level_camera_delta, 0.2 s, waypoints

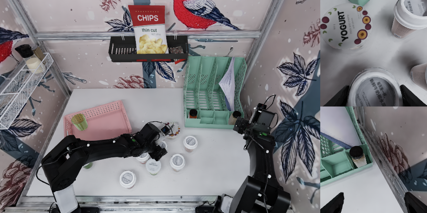R 410 689 457, 33 67 66, 89 0 -45, 84. L -4 809 416, 48 80 36, 60 0 -80, 72. Camera 875, 0 76 64, 100 1 0

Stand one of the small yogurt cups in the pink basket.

R500500500500500500501 L494452500499500501496
